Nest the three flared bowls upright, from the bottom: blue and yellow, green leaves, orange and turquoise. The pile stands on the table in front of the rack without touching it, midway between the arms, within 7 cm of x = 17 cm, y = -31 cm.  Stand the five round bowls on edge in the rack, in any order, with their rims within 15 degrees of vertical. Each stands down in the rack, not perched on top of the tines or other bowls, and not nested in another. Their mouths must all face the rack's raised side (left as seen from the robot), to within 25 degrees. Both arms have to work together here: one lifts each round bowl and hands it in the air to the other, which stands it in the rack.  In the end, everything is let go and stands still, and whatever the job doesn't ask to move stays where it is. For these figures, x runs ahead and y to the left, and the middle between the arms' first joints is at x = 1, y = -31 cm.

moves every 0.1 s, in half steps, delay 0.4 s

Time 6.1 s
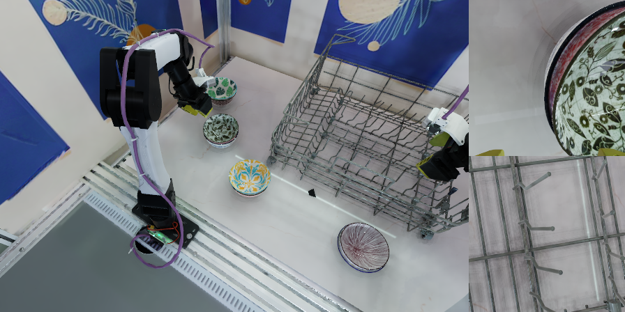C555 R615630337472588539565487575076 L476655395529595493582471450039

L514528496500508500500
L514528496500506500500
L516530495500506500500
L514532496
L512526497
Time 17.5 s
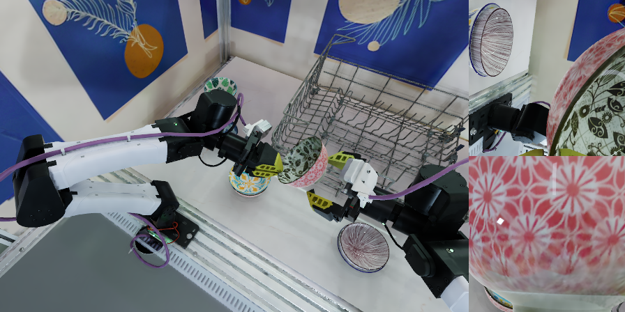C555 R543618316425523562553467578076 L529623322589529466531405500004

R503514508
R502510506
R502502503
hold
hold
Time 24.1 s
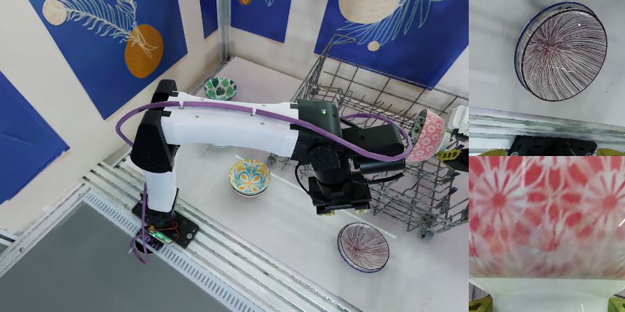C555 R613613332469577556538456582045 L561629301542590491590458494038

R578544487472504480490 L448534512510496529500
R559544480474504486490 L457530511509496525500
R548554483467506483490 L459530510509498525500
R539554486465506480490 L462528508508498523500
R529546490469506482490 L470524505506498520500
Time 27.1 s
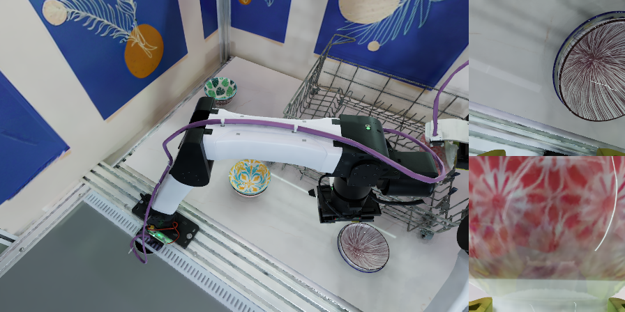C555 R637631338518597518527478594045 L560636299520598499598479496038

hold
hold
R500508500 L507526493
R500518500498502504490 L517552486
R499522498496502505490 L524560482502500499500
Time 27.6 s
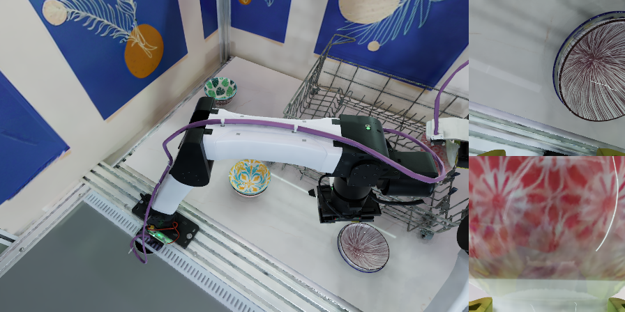C555 R637630338518596519527477593045 L560636299520598499598479496038

R499520503498506504490 L538564477503498493500
R501530502496508505490 L545574478504498492500
R501532502496508505490 L542576484504496495500
R499542503492508506490 L543580489505496497500
R502546506492510506490 L542580491504494495500
R501552509492512506490 L537574495502496496500
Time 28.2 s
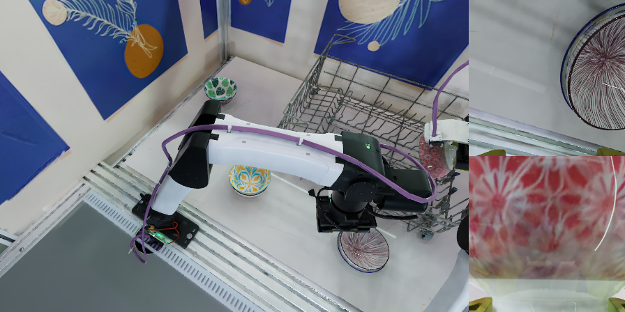C555 R637632338517597517528479594045 L560644296519598499598481494038

R501558509490512507490 L533570495
R502560506488512508490 L531562499
R502560506488512508490 L527558501
R504560502489512509490 L521546503
R504556499493510512490 L517536503
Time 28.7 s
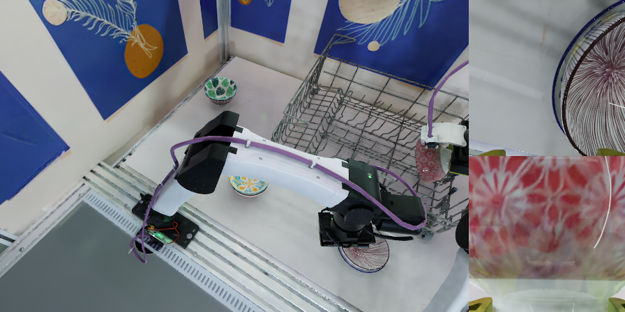C555 R636637337515598513534483593045 L564656293520598500598480494038

R506550498497510517490 L512528504
R508550497499508520490 L511524505
R507546500503508522490 L506522506
R508540497502508521490 L503516505
R506540498503506522490 L502504506
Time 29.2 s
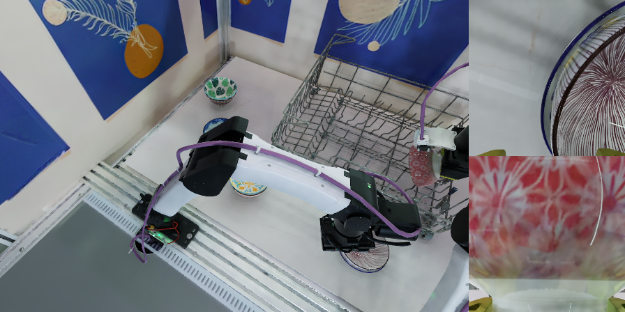C555 R636644337512599507539489591045 L567662293522598500597478494038

R502540499504504524490 L501498504
R500544500506504527490
R502546499504502528490
R500538500505502523490
R498530501504500517490
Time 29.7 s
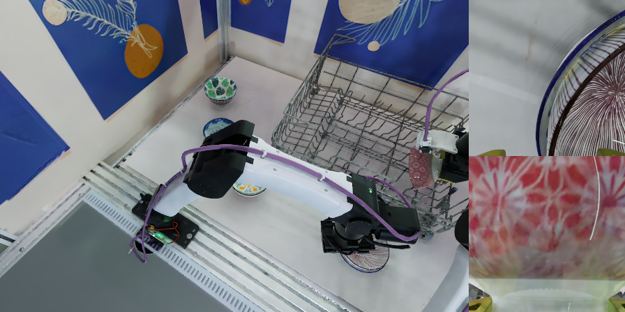C555 R638647337505599509543490590045 L568665293521598501598479494038

R495526503502498513490
R495518503502496511490
R495518503502496511490
R497518502501498509490
R498518501500498507490
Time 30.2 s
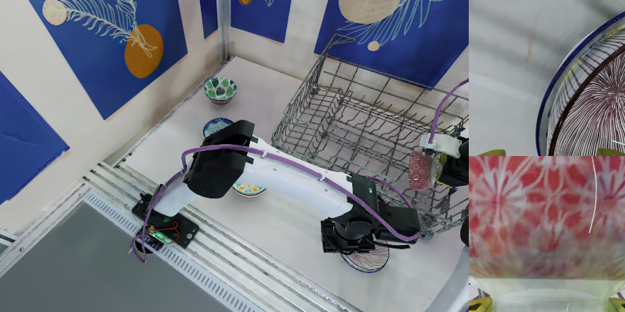C555 R638651337497599511547492588045 L568665293521598501598479495038

R498516501500500507490
R498514501
R499514498
R499514498
R499514498
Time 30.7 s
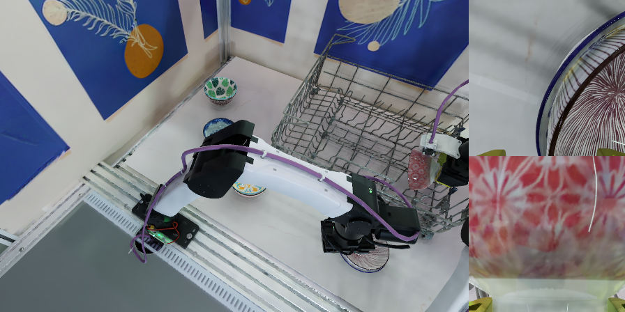C555 R638651337494599512546492588045 L568665293521598501598479495038

R498514497
R498514497
R498514497
R498514497
R498514497
R498514497
R498514497497502502514 L500498500502500499463
R498514497497502502510 L500500500502500499463
R498514497497502502509 L500500500502500499484
R496510483489502502500 L500500500
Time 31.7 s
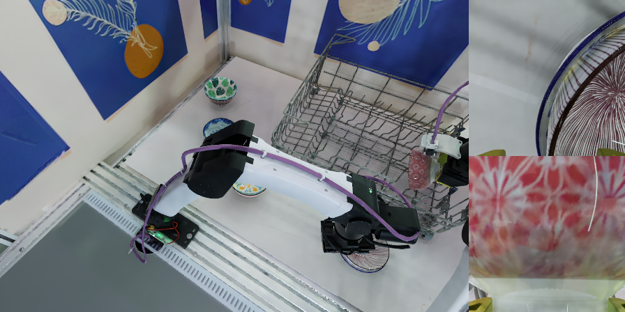C555 R638651337493599513545492589045 L568665293521598501598479495038

R504500488492502496500
R504500488492500496500
R508474487497500492500
R508450487503500491500
R503426491511500491500
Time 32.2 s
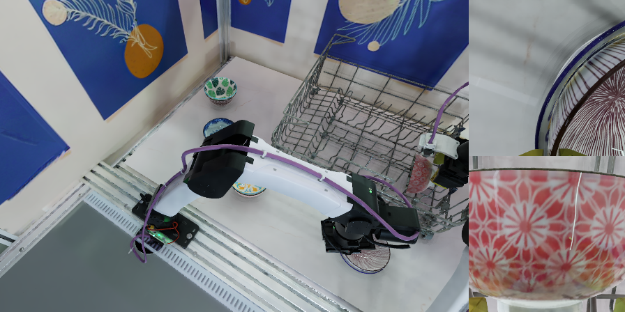C555 R637653338490598515546492588055 L568665293522598502598478495004

R502410496519500492500
R498406501522500493500
R490400507527500497500
R482398509531500499500
R477396513532502501500
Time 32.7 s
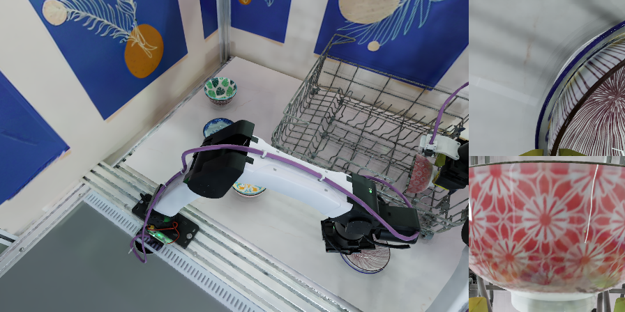C555 R637652337491599512547494588055 L568665293522598502598478495004

R476394511532502501500
R478396510532502501500
R481398510532500501500
R481400510531500499500
R481400510531502499500
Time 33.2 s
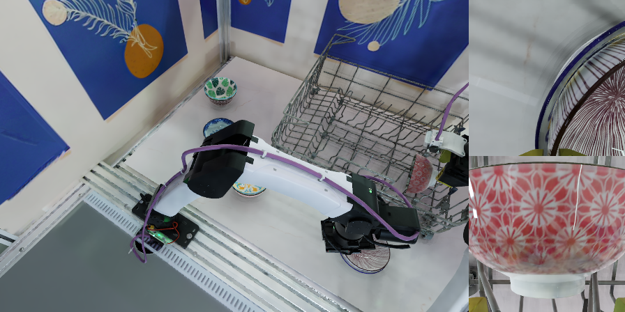C555 R637648337490598516548491587055 L568665293522598502598478495004

R481398510531502499500
R482402509529500497500
R486406507528500496500
R487412506526500495500
R489414505526500495500
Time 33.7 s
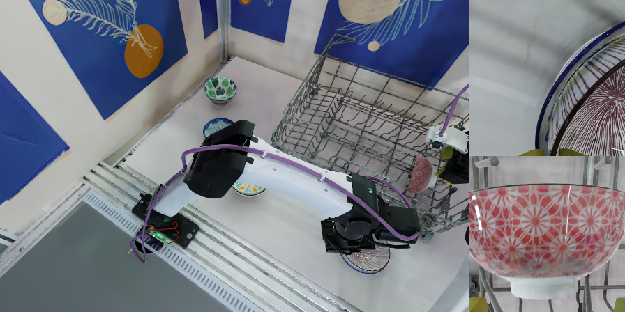C555 R635645338487597520550489586055 L568665293522598502598478495004

R489418505524498493500
R489418505523498495500
R491424504522498493500
R493442504518500495500
R497466502511500498500
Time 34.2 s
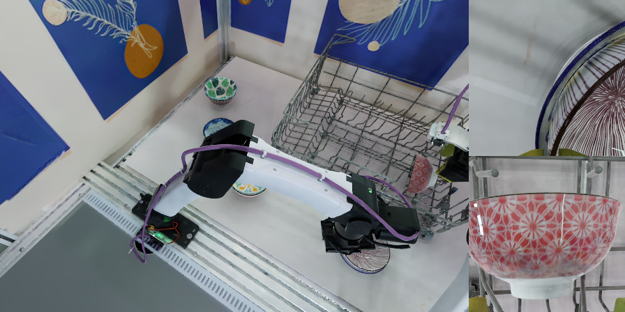C555 R634643339486596523550487585055 L568665293522598502598478495004

R501492504
R503512505
R505514504
R504514502
R504514502
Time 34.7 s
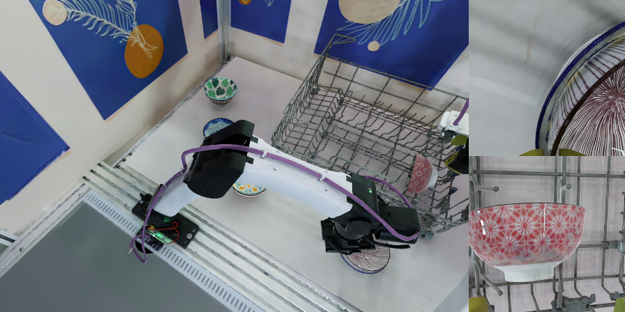C555 R633632339488594533549476584055 L568665293522598502598478495004

R504514502
R502514503
R502514503
R502512503
R502514503
R501512502 L500472500
R501510502 L500446500
R500506500 L501416502
L504392499
L506388498497500495498
R479518512492502491460 L488410508495502489498
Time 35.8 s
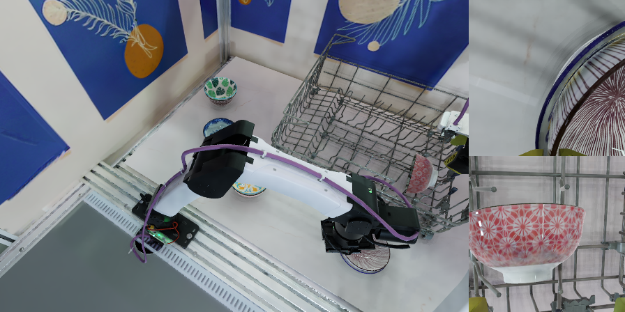C555 R633632339488594533550477584055 L568665294521598502598479495004

R459532525483504482460 L469434518492504484498
R447540532477506477473 L459444522491504479498
R435536543479506471492 L470430524485506462498
R441544541476508470500 L494418523481508446498
R462540530479512471500 L505424516481508446498
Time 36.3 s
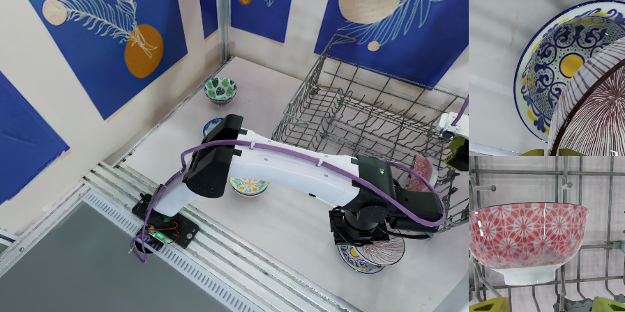C555 R633635339489595530551479583026 L567651294522597502597478494004

R483540518480512477500 L509422513478512441498
R497536509485510484500 L507422514476514434498
R508530502488508489500 L494420520475516430498
R509532496488504493500 L494408523475516426498
R515516490492500496500 L502396521476520420498
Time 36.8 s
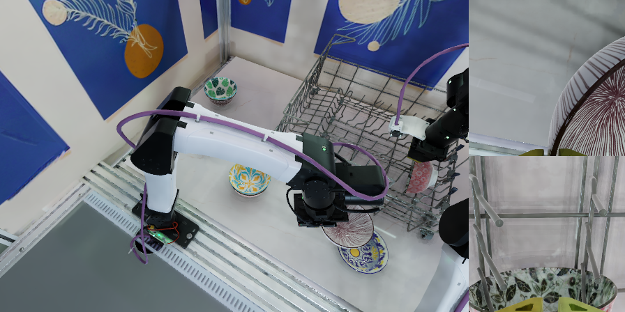C555 R619646347500599515549486586005 L553647302532595500595469493004

R522506486495500496500 L505392518475522418498
R528500481495498496500 L501392516478524419498
R535496477495498496500 L498390516479526418498
R540492474495498496500 L493386514481528417498
R539492472493496497500 L490382514483530416498
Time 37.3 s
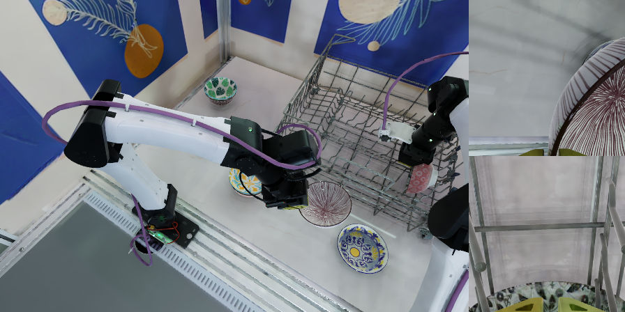C555 R619653348503600508552491585005 L540643312555583490583444495004

R538492470493494497500 L484378513484532414498
R535492470492492498500 L481374510488534412498
R521492474493492497500 L494384494495534427498
R510492479493492497500 L506394477503534443498
R505470482498494494500 L517404467508532454498
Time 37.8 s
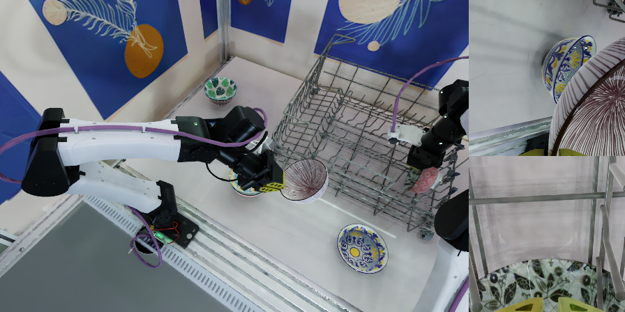C555 R625654345503600508554492584005 L530638322578560481562421503004

R502448484503496491500 L516416473509526463498
R498424487510496486500 L515422478509522466498
R495404489515496483500 L515428483510518467498
R491382489520496480500 L515432486509516470498
R492372491523496480500 L512440490510512475498
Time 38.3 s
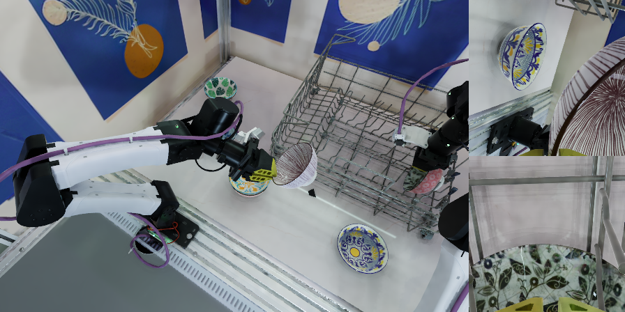C555 R627654344502600508553492584005 L527632325587541473544410507004

R487388492520496482500 L508450494507508481498
R498410487521494496500 L508460497506506487498
R508428476520492508500 L504474499503502491498
R516434470522490515500 L503490501
R515440476519490511500 L499504503
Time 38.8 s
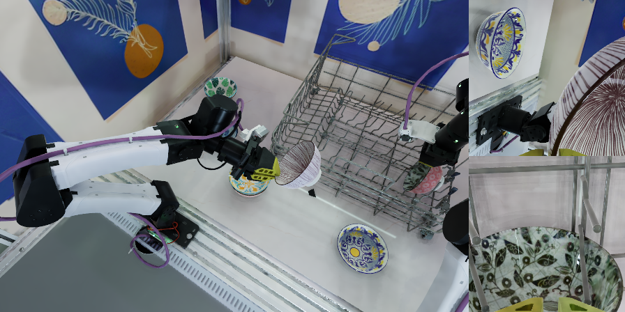C555 R628645345507599514552484584005 L528627323589533468536407503004

R508444480519490511500 L499508503
R496446486518486510500 L499508503
R491446487519486511500 L499508503
R493444486519486511500 L499508503
R502444482519488511500 L499508503
